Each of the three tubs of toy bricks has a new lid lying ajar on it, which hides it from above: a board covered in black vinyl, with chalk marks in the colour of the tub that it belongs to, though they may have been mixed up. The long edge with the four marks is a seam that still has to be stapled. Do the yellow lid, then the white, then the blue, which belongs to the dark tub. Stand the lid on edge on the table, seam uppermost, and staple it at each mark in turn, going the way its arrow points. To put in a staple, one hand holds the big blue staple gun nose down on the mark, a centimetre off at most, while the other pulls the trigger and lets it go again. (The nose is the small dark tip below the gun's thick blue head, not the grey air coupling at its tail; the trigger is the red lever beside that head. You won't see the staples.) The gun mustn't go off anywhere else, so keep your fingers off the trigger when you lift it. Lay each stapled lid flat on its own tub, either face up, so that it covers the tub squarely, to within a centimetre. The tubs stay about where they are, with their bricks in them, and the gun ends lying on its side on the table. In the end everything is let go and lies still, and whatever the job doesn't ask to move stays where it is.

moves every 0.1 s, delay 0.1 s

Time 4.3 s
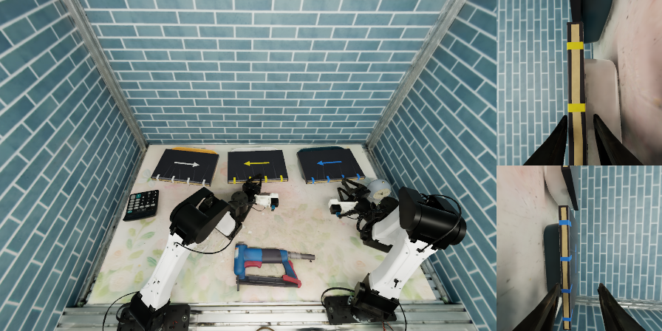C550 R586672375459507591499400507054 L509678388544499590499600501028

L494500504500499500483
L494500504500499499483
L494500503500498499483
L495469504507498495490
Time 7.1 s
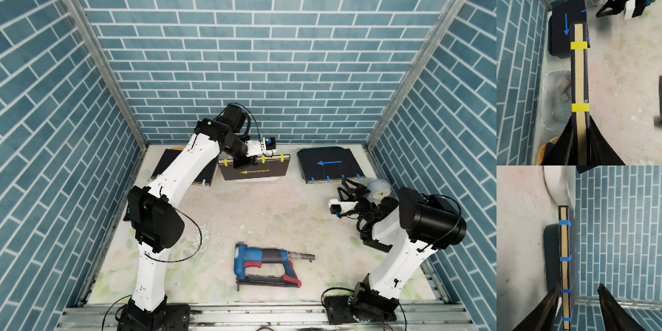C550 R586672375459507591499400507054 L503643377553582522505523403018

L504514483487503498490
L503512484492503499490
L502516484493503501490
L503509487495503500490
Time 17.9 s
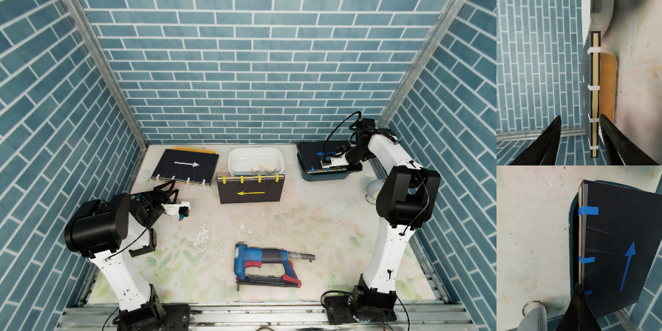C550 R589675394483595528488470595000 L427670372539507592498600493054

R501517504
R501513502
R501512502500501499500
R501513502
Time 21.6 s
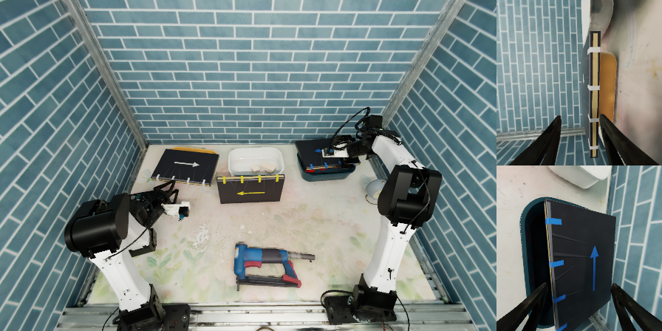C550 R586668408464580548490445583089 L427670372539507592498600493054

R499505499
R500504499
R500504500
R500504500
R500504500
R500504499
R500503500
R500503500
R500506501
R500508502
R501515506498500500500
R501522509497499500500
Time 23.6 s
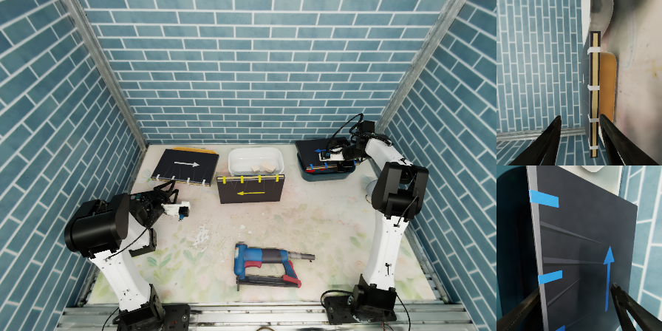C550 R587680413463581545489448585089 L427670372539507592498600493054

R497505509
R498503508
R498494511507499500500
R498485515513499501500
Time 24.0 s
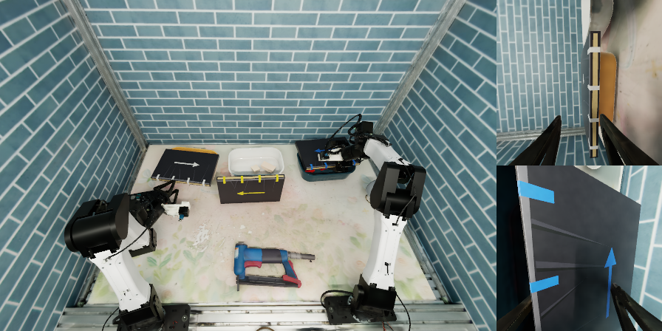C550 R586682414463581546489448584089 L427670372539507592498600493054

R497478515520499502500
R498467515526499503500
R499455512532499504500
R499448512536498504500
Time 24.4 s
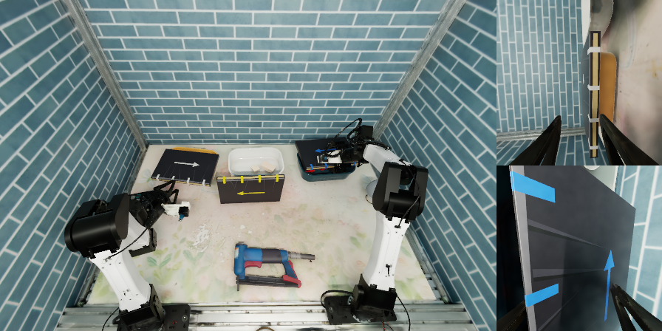C550 R585682415462575554488438577090 L427670372539507592498600493054

R502450510538499504487
R504451509538499504487
R504454508538499504479
R504453508539499504487
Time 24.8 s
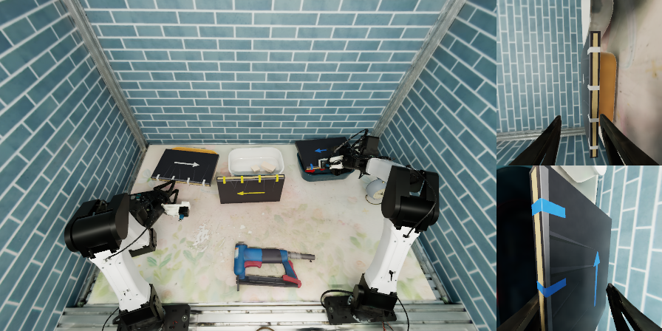C550 R585678413458558570490420560074 L427670372539507592498600493054

R504455507538499503480
R504456507537500503486
R504459507534500502480
R503461507532500502487
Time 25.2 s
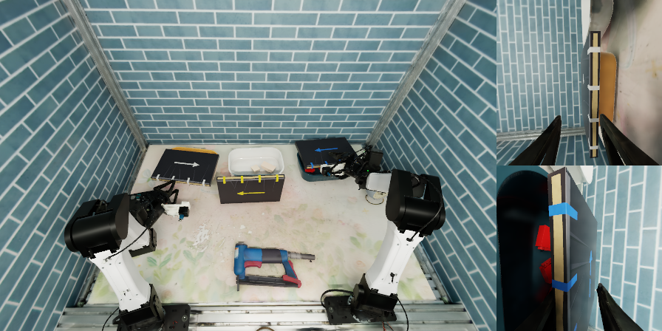C550 R585676410456538581494409540049 L427670372539507592498600493054

R503465507528500501483
R503468507525500501489
R503471508520500500485
R502475507516500500490
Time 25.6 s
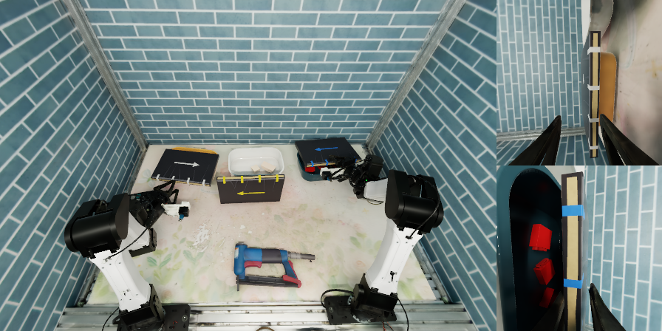C550 R585676410456526586496404527028 L427670372539507592498600493054

R502475507513500500474
R503476506512501499478
R503479506511500499482
R503478506511500499482
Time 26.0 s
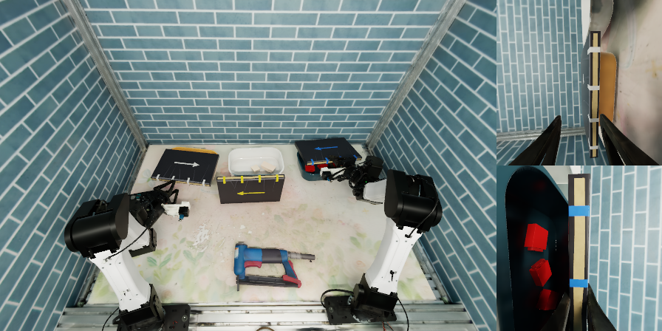C550 R585675410456522587497403523019 L427670372539507592498600493054

R503478506511500499482
R503478506510501499490
R502479505510501498490
R502462507517500496490
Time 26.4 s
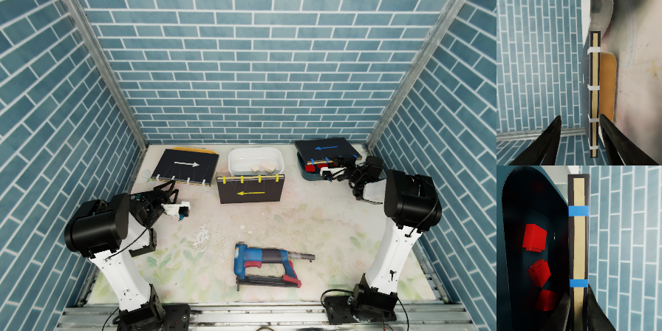C550 R585674411455521587498403522018 L427670372539507592498600493054

R502445509524499493490
R501427508530498491490
R500409508537497489490
R499388506543497487490
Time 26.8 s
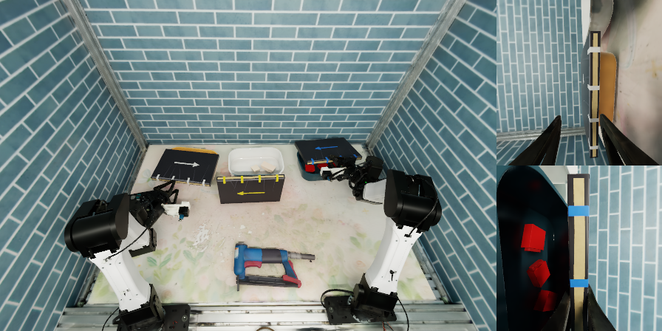C550 R585674411455520587498402522018 L427670372539507592498600493054

R497367503550496485490
R497364501550496485490
R497362500549496485490
R496364499547496486490
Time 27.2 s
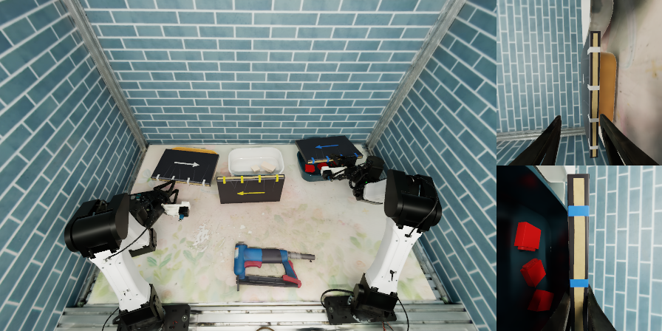C550 R586672411455518588498402519018 L427670372539507592498600493054

R496366498546497486490
R496371498545497486490
R496377499544497486490
R496381499543497487490
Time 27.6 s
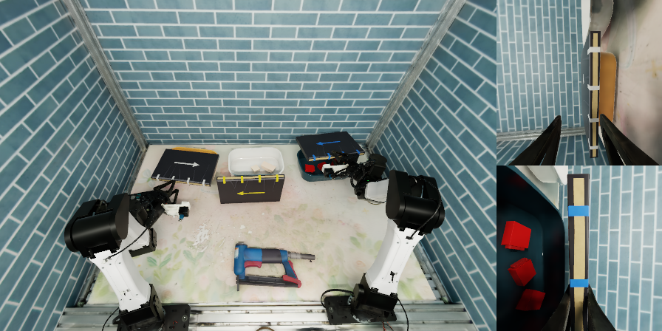C550 R586668411455515588497401515018 L427670372539507592498600493054

R496383499542497487490
R497383499542497487490
R497383499542498487490
R497385499542498487490
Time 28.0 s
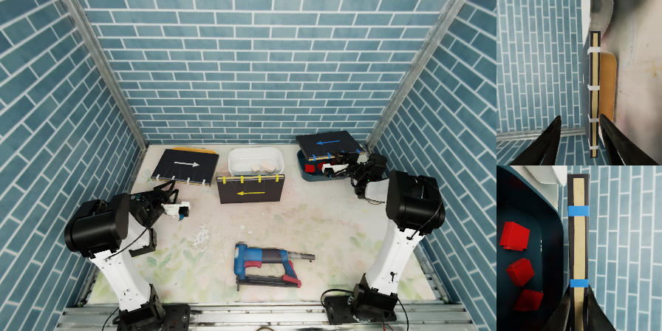C550 R585666411454514588496401514018 L427670372539507592498600493054

R498392499540499488490
R498407497536499489490
R499430495529500492490
R500456495520501495490
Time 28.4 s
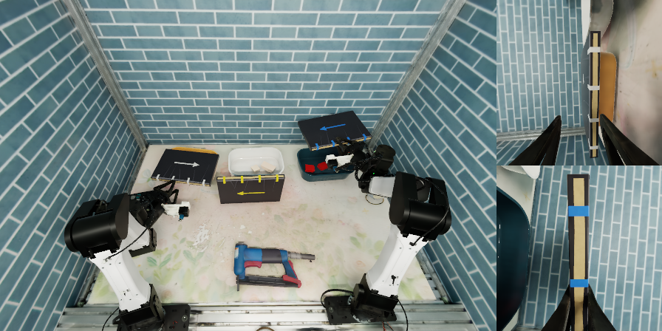C550 R585646412452499588489401492018 L427670372539507592498600493054

R502479498512502497490
R504494501506503499490
R505499502504504500490
R505499502504504500490
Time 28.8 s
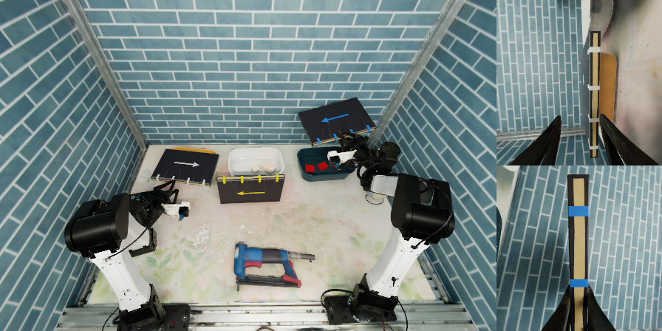C550 R583638411449491586486403481018 L427670372539507592498600493054

R505498502504504500490
R504498501504503500490
R503498501504502500490
R501498500504501500490
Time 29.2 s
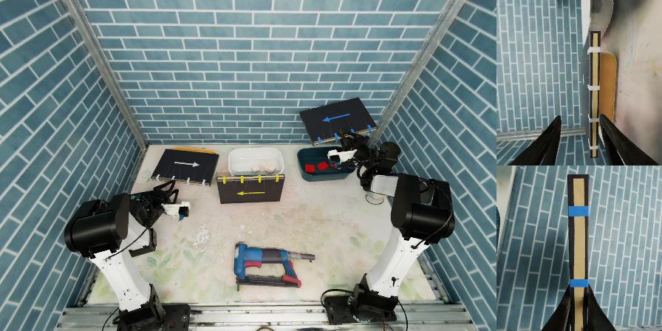C550 R584638412452491587485403481018 L427670372539507592498600493054

R500498499504500499490
R499498498504500499490
R499497498504499499490
R499495498505499499490
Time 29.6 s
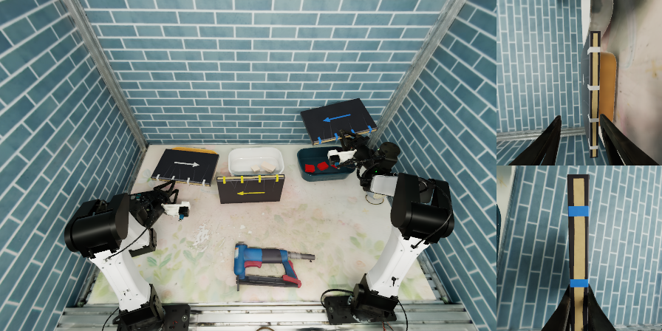C550 R585639412453491588485403482018 L427670372539507592498600493054

R498493497505499499490
R498491497506499499490
R498488497506499499490
R499486497507500498490
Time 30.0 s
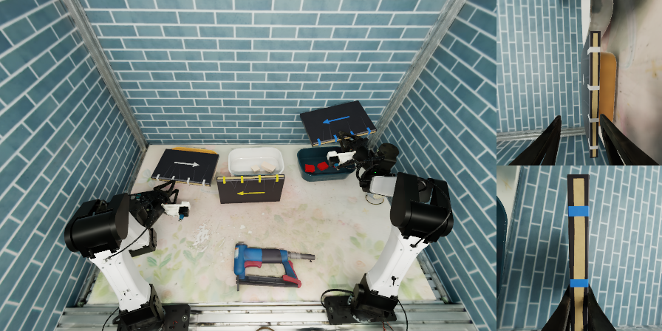C550 R585641412453492588486402484018 L427670372539507592498600493054

R499486497507500498490
R499486497507500498490
R499490496504500498490
R499494495501501498490
R498495488495502497490
R497493480490503496490
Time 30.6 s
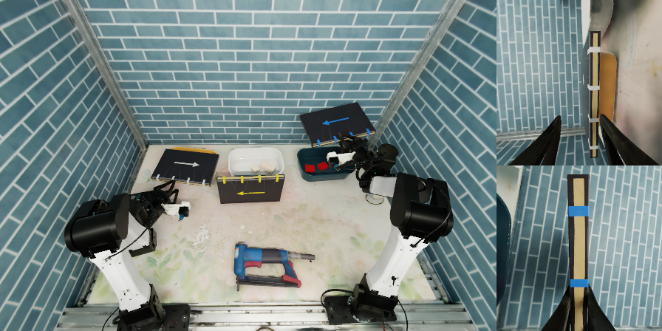C550 R585644412453495588487402487018 L427670372539507592498600493054

R495484469486504494490
R493471461485503492490
R492462456485503491490
R490463454484502491490
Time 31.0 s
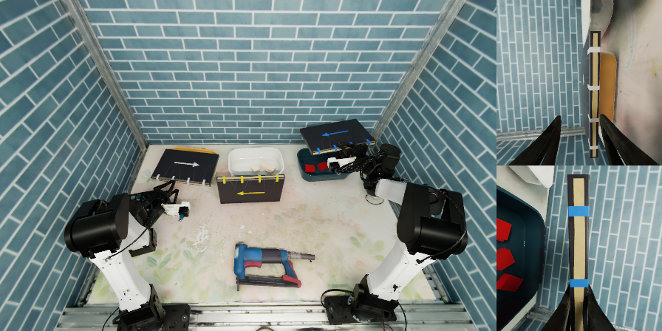C550 R585648403459518589486402513018 L427670372539507592498600493054

R489473452481502491490
R487486451476502492490
R486493449470502492490
R486493447468502492490
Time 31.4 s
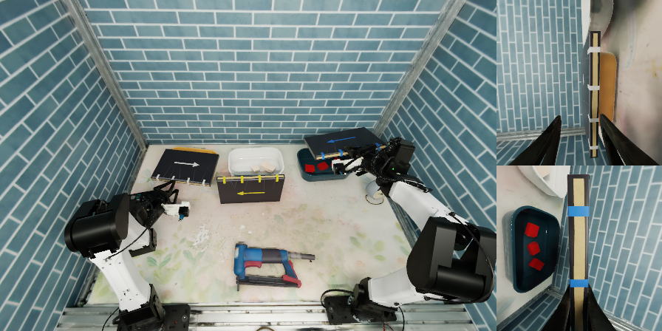C550 R584642389468541586481409536018 L427670372539507592498600493054

R487491440466503491490
R487490434465504490490
R484494425461505488490
R481500418457506487490
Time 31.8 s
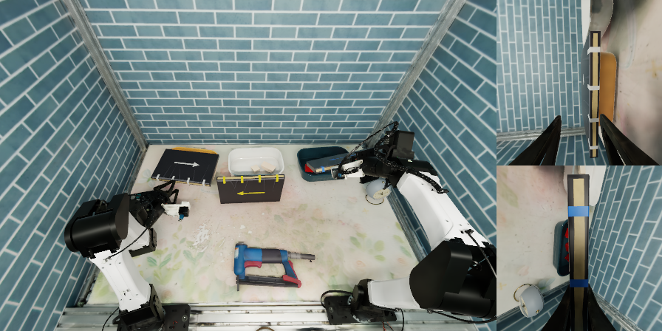C550 R582643373479571567476430567018 L427670372539507592498600493054

R476506412453507488490
R473511407449510489490
R467515415451511491490
R462519424452513493490
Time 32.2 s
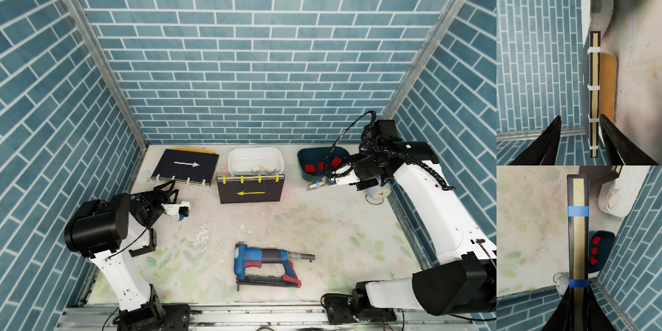C550 R572639355490591540472459587018 L427670372539507592498600493054

R452521439460513498490
R446518450466514501490
R444516452469515504490
R445514451469515505490
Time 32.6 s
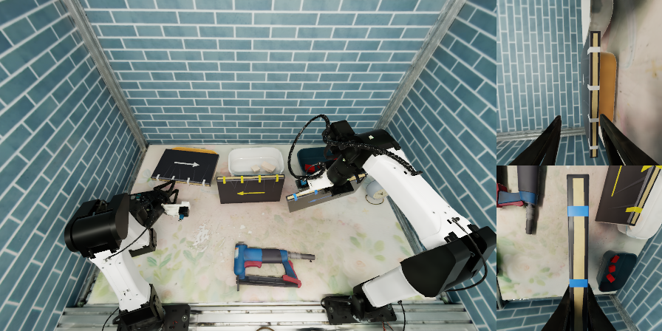C550 R552643346490598518477480595018 L427670372539507592498600493054

R447515450470515505490
R449516450470514504490
R448516460475512505490
R446515471480511507490
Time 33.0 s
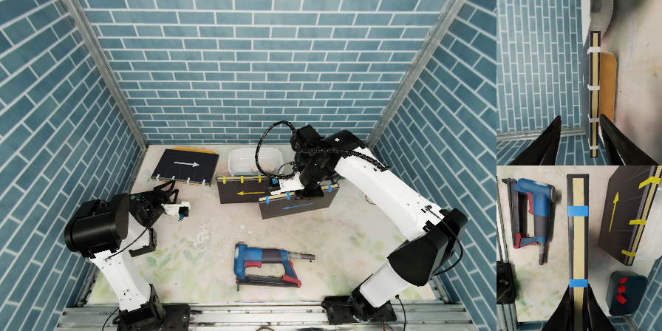C550 R531645341480598509487488598018 L427670372539507592498600493054

R452513479484509507490
R459511483486507506490
R474509482487505503490
R486509479486503500490
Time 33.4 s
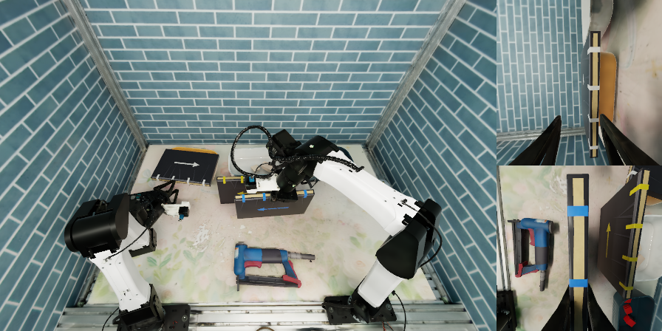C550 R513648342469595509494488599018 L427670372539507592498600493054

R497508476485502498490
R504508474484501496490
R506508473484500495490
R506508473485500495490
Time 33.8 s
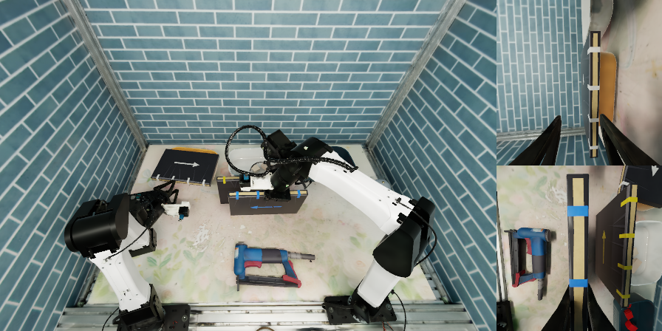C550 R510648343467594511497487599018 L427670372539507592498600493054

R506508473485499495490
R506508473485499495490
R507508473485499495490
R510507474486499495490
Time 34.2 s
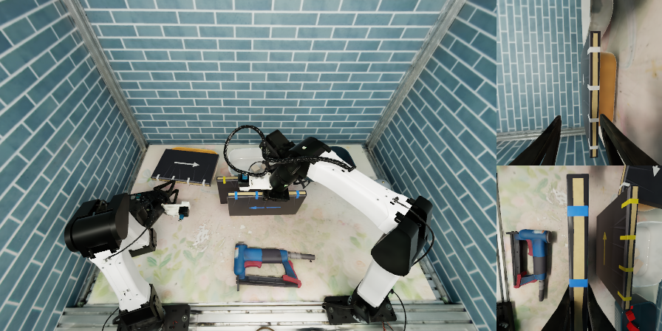C550 R508648343466594509497489599018 L427670372539507592498600493054

R513506477488499495490
R513505481491500494490
R512504486493500495490
R511503489495500495490
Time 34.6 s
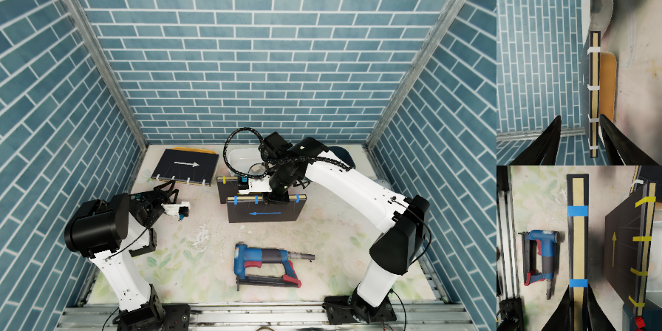C550 R509649339467594502496496600018 L427670372539507592498600493054

R508502492496500496490
R506502495497500498490
R504501497
R502502499
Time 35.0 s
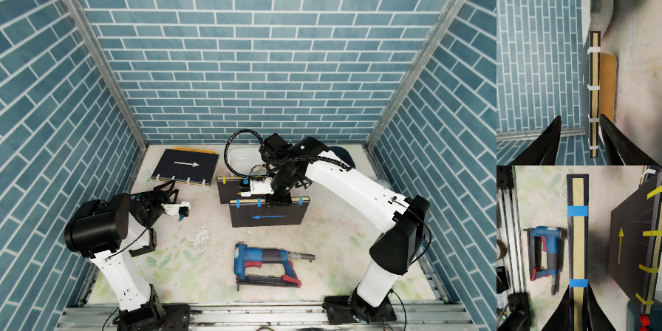C550 R511649337470595499496500600018 L427670372539507592498600493054

R501502499
hold
R501502499
R501502500
R501502499
R501502499
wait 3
R503504496497500497490
R504507493494500496490
R499508499495500496490
R494508507496500497490
